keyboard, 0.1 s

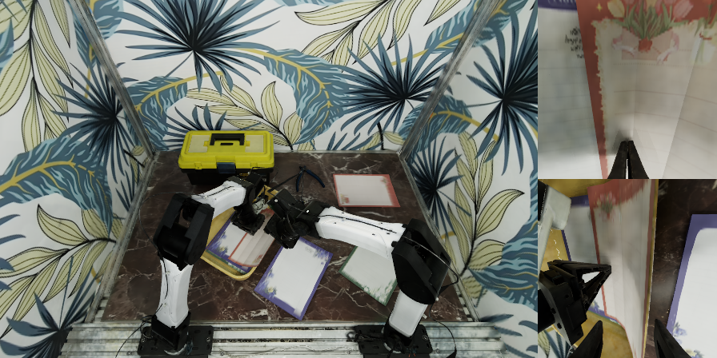R 19 780 391, -40 89 24, 76 46 -46, 46. L -50 857 441, 16 98 -9, 86 -18 -48, 0. Camera 883, 1 78 62, 100 -1 0

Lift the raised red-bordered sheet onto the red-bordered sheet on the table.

-
